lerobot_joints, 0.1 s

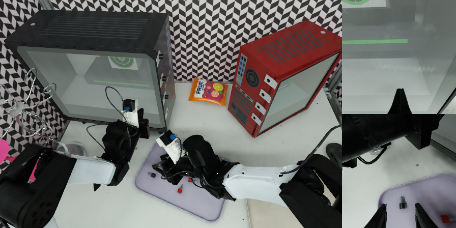R joints 46 109 54 27 -20 8, 306 98 95, 32 83 -46, 82 -48 -29, 39. L joints -20 106 40 60 -11 -1, 470 169 151, 98 -16 -12, -16 -99 0, 0. Camera 2 -2 725, 62 9 -78, 5 -100 -8
{"right_j1.pos": 45.7, "right_j2.pos": 109.2, "right_j3.pos": 53.5, "right_j4.pos": 27.0, "right_j5.pos": -19.8, "right_j6.pos": 8.1, "right_grip.pos": 42, "left_j1.pos": -19.7, "left_j2.pos": 106.4, "left_j3.pos": 40.5, "left_j4.pos": 59.9, "left_j5.pos": -10.6, "left_j6.pos": -1.0, "left_grip.pos": 0}

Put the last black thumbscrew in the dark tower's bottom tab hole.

{"right_j1.pos": 49.6, "right_j2.pos": 109.3, "right_j3.pos": 51.8, "right_j4.pos": 25.7, "right_j5.pos": -12.7, "right_j6.pos": 1.5, "right_grip.pos": 41, "left_j1.pos": -19.6, "left_j2.pos": 106.9, "left_j3.pos": 41.2, "left_j4.pos": 59.7, "left_j5.pos": -10.7, "left_j6.pos": -0.9, "left_grip.pos": 0}
